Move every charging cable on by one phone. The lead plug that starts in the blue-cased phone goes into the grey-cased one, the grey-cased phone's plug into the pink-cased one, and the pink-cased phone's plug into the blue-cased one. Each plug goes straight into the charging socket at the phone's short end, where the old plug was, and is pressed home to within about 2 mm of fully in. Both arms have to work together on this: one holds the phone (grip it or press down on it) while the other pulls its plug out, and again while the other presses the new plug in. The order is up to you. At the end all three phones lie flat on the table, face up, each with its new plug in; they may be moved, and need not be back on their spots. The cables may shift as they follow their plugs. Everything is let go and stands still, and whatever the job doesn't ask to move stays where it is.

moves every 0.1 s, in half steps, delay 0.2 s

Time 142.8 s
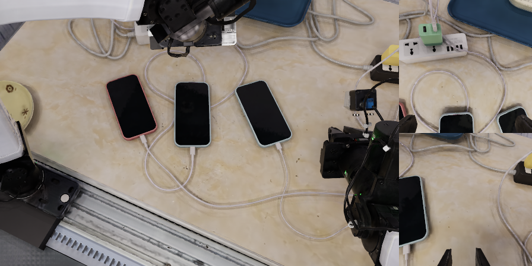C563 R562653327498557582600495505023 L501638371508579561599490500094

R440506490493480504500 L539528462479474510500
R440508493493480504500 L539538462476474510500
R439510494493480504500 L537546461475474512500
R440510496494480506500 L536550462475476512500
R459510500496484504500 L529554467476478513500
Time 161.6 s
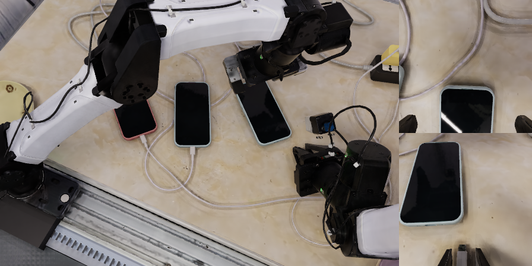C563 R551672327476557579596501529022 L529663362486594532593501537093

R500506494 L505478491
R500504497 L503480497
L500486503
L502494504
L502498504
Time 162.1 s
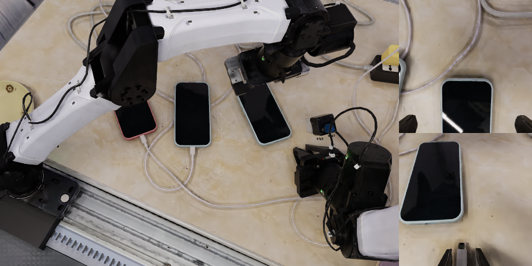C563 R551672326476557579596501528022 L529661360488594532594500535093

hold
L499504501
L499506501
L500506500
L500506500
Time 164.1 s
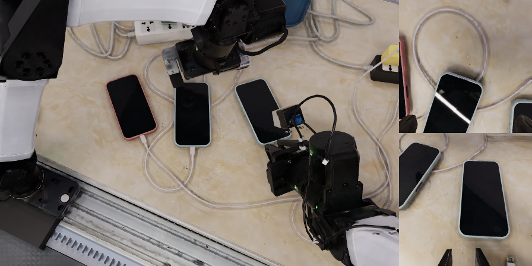C563 R532662324469559575592501538022 L497654360484594531593504536093

R434480523504512501500 L424502513503500494500
R433478524506512503500 L425502512
R431478523506510503500 L425504512
R430476524507510504500 L424506513
R427474524507510504500 L422508512501500496500
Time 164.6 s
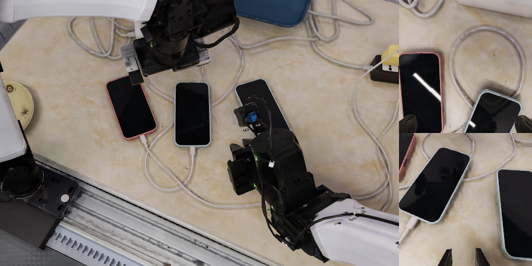C563 R516663324468561573592500540022 L479654361484594532593503537093

R423478523507510504500 L425518512
R420480523507508504500 L428528509
R426484520506508503500 L434536509
R426484520506508503500 L463540509
R423486520503508503500 L493542510501502493500
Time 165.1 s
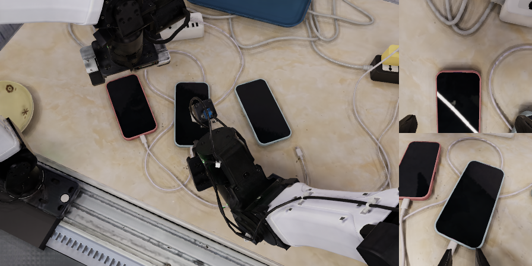C563 R501662326467560573591499542022 L463656362483593531592503539093

R424488519503506503500 L512542508501502493500
R430494516503506500500 L513532507501502493500
R441498516503506500500 L510526504
R451498514501506499500 L509520503
R459498514503508500500 L506518500
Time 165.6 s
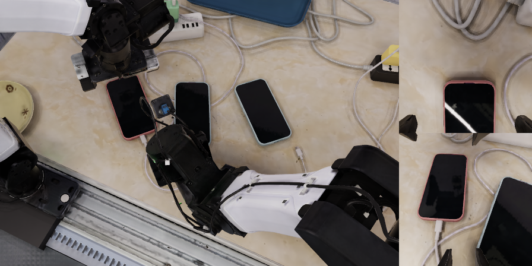C563 R484662328465558573590500544022 L459661363485593533593501538093

R466494512503508500500 L504518498
R476494510503506500500 L503518497
R486498512503506500500 L503516497
R492502514503506500500 L503510497
R490506516503506500500 L501506499
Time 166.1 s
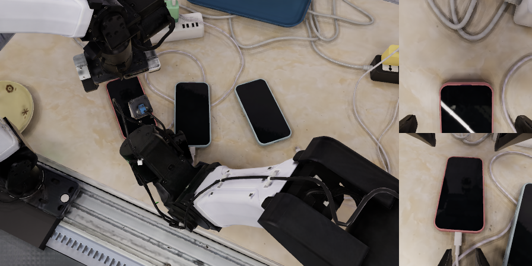C563 R477664329465559573590499544022 L460663363486593533593501537093

R489502517503506503500
R486496520504504504500
R485492522506504506500
R485488519506504506500
R485484516506504506500
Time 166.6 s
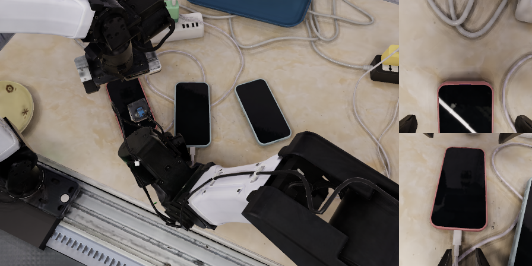C563 R476668329466561572590498544022 L460663363487594532593500537093

R488482513506504506500
R489480514506504506500
R492482514506504506500
R492484514504504504500
R492486512504504504500
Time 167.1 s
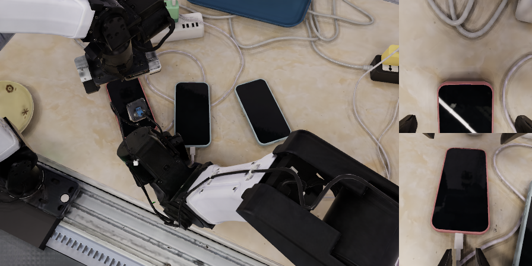C563 R475668330466560572590499544022 L460664363487594532593500538093

R496490507
R502498504
R504500501
hold
hold
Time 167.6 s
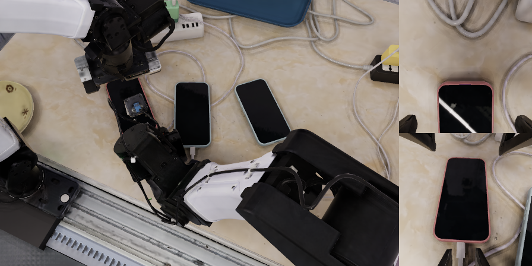C563 R474666331466558574591499542022 L460664363487594532593500538093

hold
R497508500 L500518497
R496514499 L500534494499498501500
R494516500 L503538494
R494516503 L508534500
R493514504 L513526504504498496500
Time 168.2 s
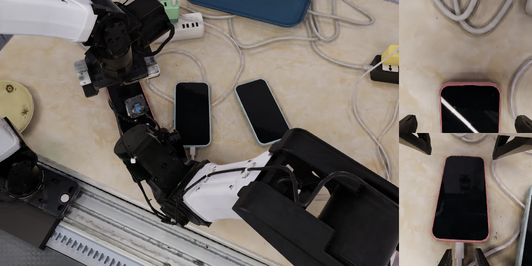C563 R475668331467558574591499542022 L458668362484594530593504537093

R490512504500502503500 L513522507506496494500
R490510504 L513518507504496496500
R490508504 L513516507506496497500
R492504503 L511512505506498497500
R492508503 L510508504506498497500
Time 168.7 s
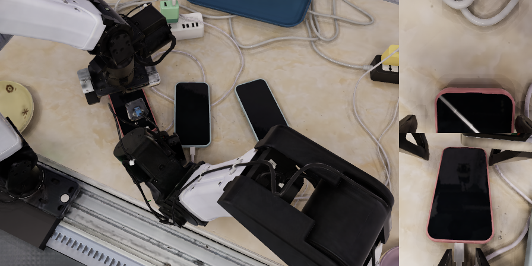C563 R474672332467559574591499541022 L459673362484594530592504538093

R493510504 L509502503506498497500
R493510504 L510498504506498497500
R494506503 L509498503
R496500502 L507498501
R496498502 L506498503
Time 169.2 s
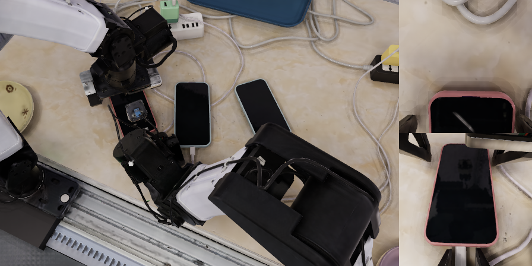C563 R473674333467559574591499541022 L459674362484594530592503538093

L504498501
L502498504
hold
hold
hold
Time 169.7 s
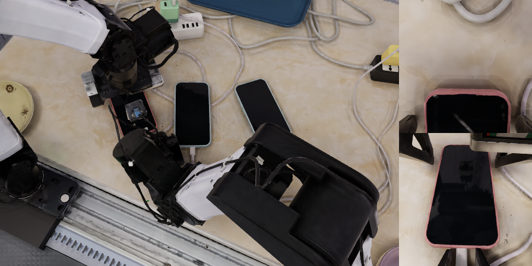C563 R473674333467558574591500541022 L460674362485594531592502539093

hold
hold
L500500500500500500472
L500500500500500500472
L500500500499500499486
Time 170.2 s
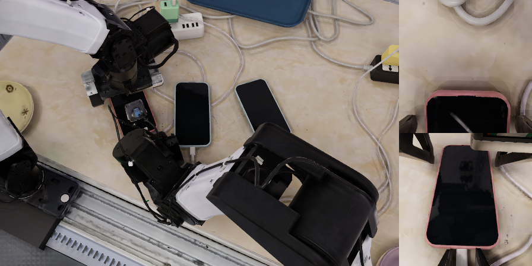C563 R473674333467558574591500541022 L460674362485594532592502539087

L500500500499500499491
L500500500500500500491
L501500499500500500491
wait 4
R500500500500500500478
R500500500501500501478
R501500501500502500493
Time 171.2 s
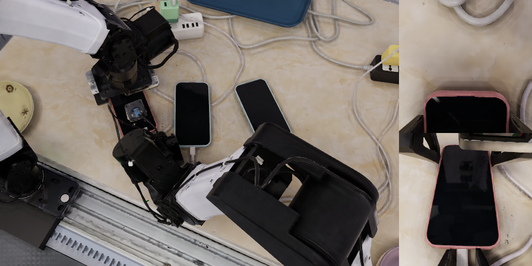C563 R473674333467558574591500541016 L460674362485594532592502539075

R501498501501502501493
R501500501500502500493
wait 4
R504506498499500499493 L496508504
R507510496497500497493 L495516511
R510514490496500496493 L493516516
R514516483494500494493 L492514520499500501490
R516518477494500494493 L488514522
R522518471494500494493 L486514523
R523518467496500493493 L488514522
R525518463494500492493 L486514520
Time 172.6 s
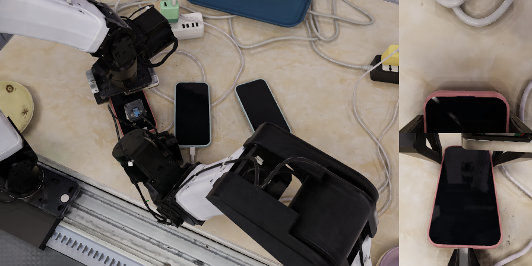C563 R472673333466558574591501541009 L460674363485594531592502539075

R522506466494500494493 L492508509
R518494470497500497493 L497500497
R500500500500500500493 L500500500500500500490
R500500500 L500500500
hold
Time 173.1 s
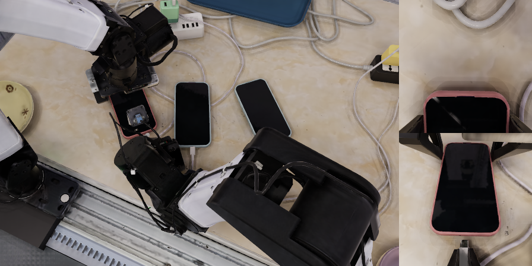C563 R473674330466557575591501541009 L460674363485594531592502539075

R498498496
hold
L500496500500500500520
L501490499500502500520
R507476498 L500466500500500500514
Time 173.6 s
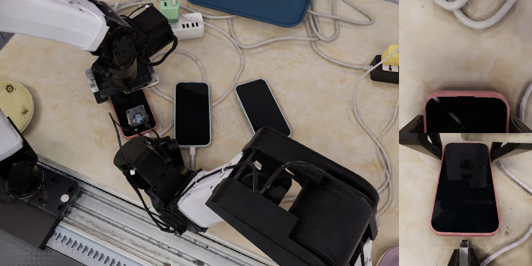C563 R473674331467557575592501540009 L460674363485594531592502539080

R516452498 L500440500
R542422493499502499493 L504414504
R565396490 L507398504
R587412489499504501493 L511414500
R600454485496502496493 L515436493
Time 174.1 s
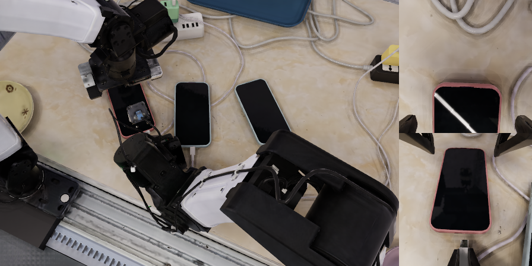C563 R476664330466555576592502539009 L461665364486594532592501539093

R600494476491500489493 L521452490497502503500
R598512472490498488493 L544464489
R596504475494496492493 L566472491497502503500
R593496478496496496493 L579480492
R589496479497496497493 L582486492
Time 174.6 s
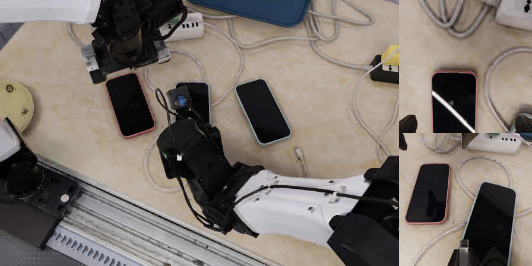C563 R494657329470556577594502535009 L467656363487594532593500538093

R586496479497494497493 L579486492501498501500
R584502475496494496493 L579488495
R584506475496494496493 L579490495
R583510474496492496493 L581492497500498503500
R583514474496492496493 L579494495
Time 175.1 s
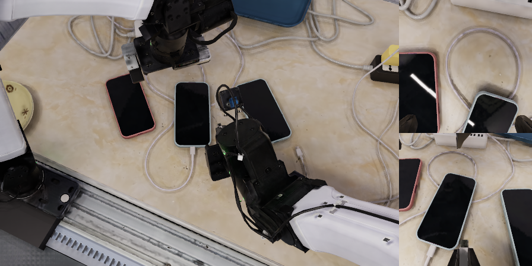C563 R515655328473556578595502531009 L487654362488594532594501535093

R581518473496492496493 L578494494
R577520471496490496493 L576496492500500503500
R574522471496488496493 L575496494
R560538477494488497493 L573500493
R546552480494488497493 L576502492
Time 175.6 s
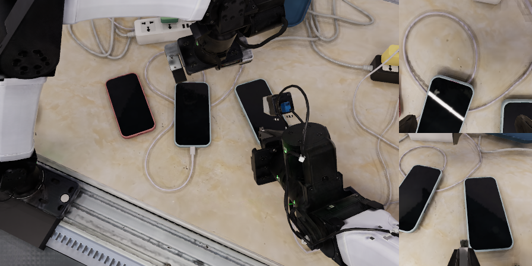C563 R535656326478556580597501526009 L506654362489594532594499534093

R534562485496486499493 L572504491499500507500
R514552491500486500493 L563514491499500507500
R497530500506488500493 L549518492499500507500
R485510505511488503493 L535522492500500508500
R486502506511490503493 L527518492500500508500
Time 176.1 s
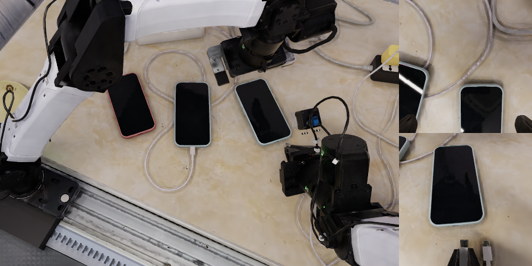C563 R544669324479563575597502526009 L524656361491594533594498533093

R487504502509492503493 L521514492500500506500
R489502497507492501493 L508508494500500506500
R491500495504492501493 L498512496499500507500
R491498492504494501493 L494516497499500507500
R493500490501494501493 L496522499
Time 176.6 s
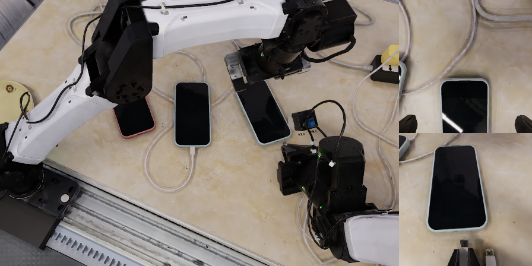C563 R544669326478559577596501527009 L530659360490594533594499533093

R491502489500494500493 L496524499
R493506487500494500493 L496526499
R494504489500494500493 L496530499
R493502493 L499526499
R496498499 L501518501
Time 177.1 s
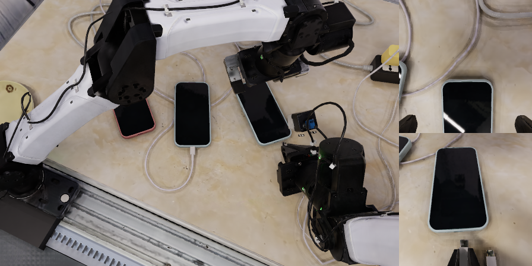C563 R543670325477559577596501528009 L529661360488594532594501533093

R497496500 L504508501
L504506501
L501506501
L501506501
L500506500
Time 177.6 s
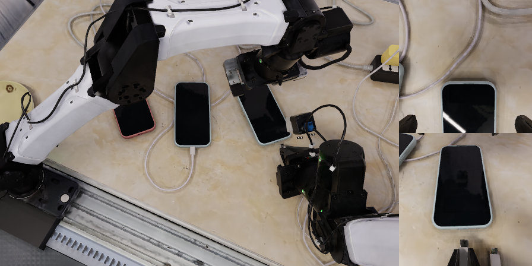C563 R543670325475559577595501530009 L529663360488594532594501533093

L500506500
L499506499
L499506499
L499504499
hold
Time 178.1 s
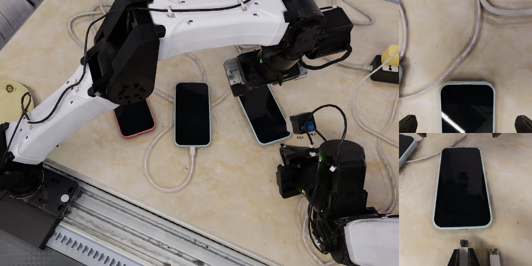C563 R543669325475558577595501530009 L529663360488594532594501533093

hold
hold
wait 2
R500506500 L501518496
R499510501 L504534493
R499510501 L507538493
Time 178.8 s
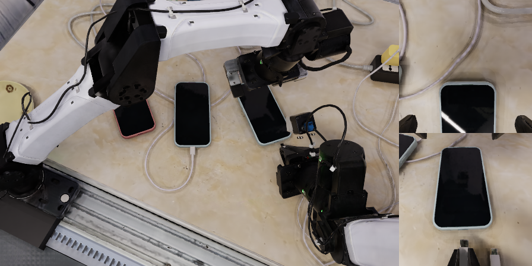C563 R543669325475558577595501530009 L529664360487594532594501533093

R499514501 L508534497
R500514503 L510528501501498496500
R500514506 L509522503
R500510506 L510518504
R500506506501502501493 L506518503
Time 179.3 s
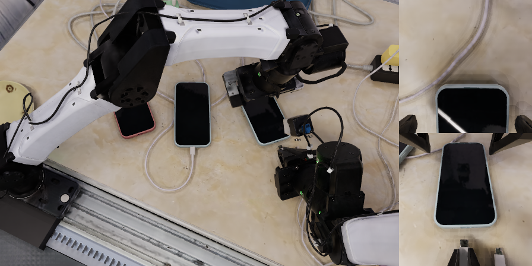C563 R542672324475559577595501531009 L529671359486594532594503533093

R502506507 L504518501
R502506504 L504512501
R502508507 L506506503
R502508510 L504500501
R502508510
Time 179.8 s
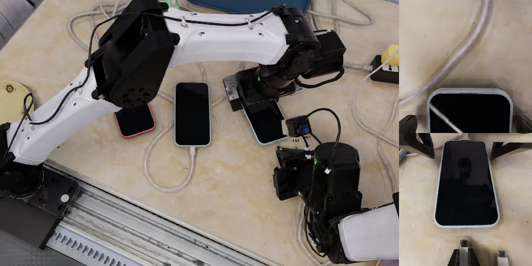C563 R541672325474559577595501531009 L529674359486594532594502533093

R502504510
R500498511
R500498511
R502500510
R502500510
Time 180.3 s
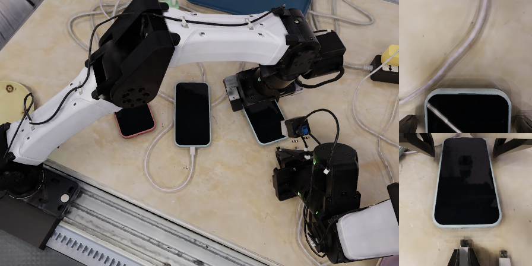C563 R541674325474559576595501532009 L529675359487594532594502533093

R502498510
R502496510
R500496506
hold
hold
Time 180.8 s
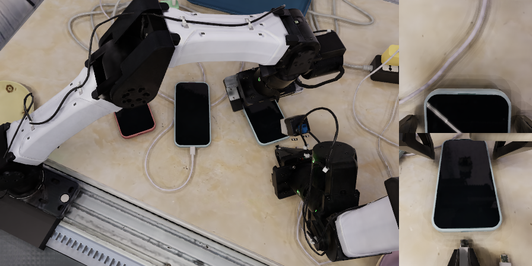C563 R541674326474559577595502531009 L529675359487594532594502533093

hold
hold
R502500504 L501498501500498500472
R503500508500500503493 L501498501500498500472
R502500507 L501498501500498500485
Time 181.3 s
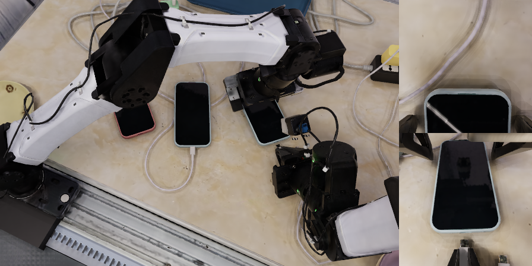C563 R541673326475559577595501530009 L529675359487594532594502533081

L501498499499500501492
L501498499499500501492
L500498500500500500492
hold
hold
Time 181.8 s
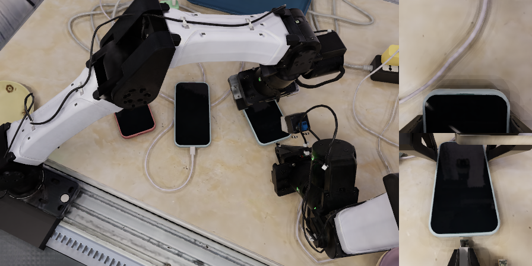C563 R541674327475558577595502530009 L529675359486594532594502534075

R501502501
R501502501500498500493
R501500501
R500500503
hold
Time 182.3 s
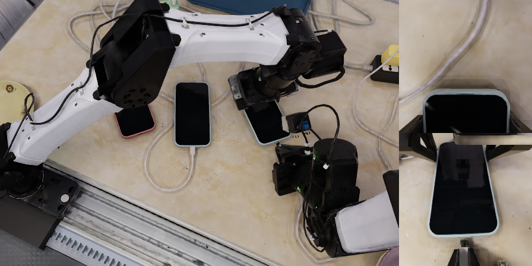C563 R541674327474558577595503530009 L529675359486594532594502534075

R499500504
R497498509
R497498511
R497498509
R499498507
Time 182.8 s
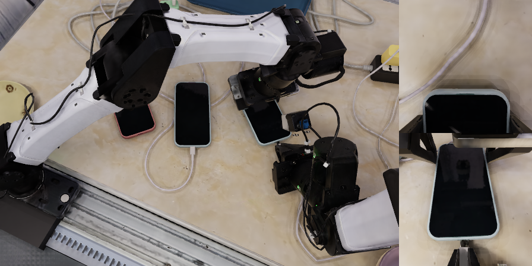C563 R541674328473558577595503531009 L529675359486594532594502534075

R499498507
R499498507
R499498507
R499498507
R499498507
R500498506
R502498504
L501500496
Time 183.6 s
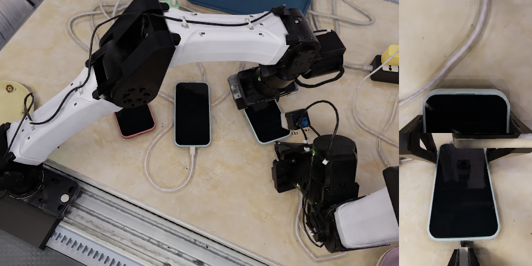C563 R541674328473559576595503531009 L529675360486593533594502534075

L501500496
L501498496
L501500496
R497494509 L504508484492500500490
R495492517504498501493 L505516474486502500490
R494490524 L506520470484502499490
R494486527507500501493 L508524463482502499490
R494486524507500501493 L510524457482504499490
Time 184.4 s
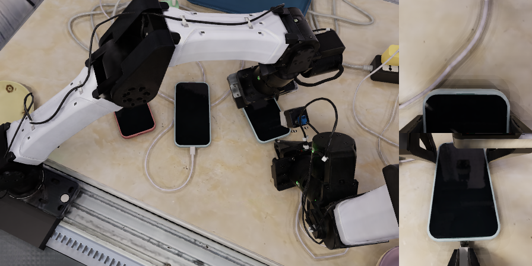C563 R541674330473559576595502531009 L529675361486593534594502535075

R494486524507500501493 L513522454482506499490
R493486521506500503493 L514522453482506499490
R493486521506500503493 L514522450482506499490
R495486517506502503493 L516524449482508499490
R496486513504504504493 L516522449482508499490
